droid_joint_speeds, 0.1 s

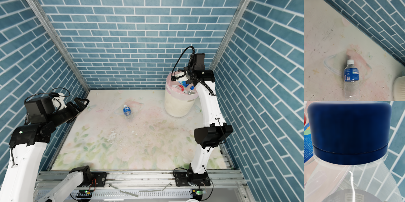R joints 3 112 134 -55 11 -102, 528 -304 368, 83 -14 -55, 56 25 79, 55. L joints 9 57 71 -47 17 -36, 298 306 326, 84 -15 -52, 25 -74 62, 94. Camera -55 -60 797, 64 -1 -77, -1 -100 1

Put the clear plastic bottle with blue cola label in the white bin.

[0.01, 0.03, 0.08, -0.06, 0.00, 0.03, 0.63, 0.00, 0.00, 0.00, 0.00, 0.00, 0.00, 0.01]
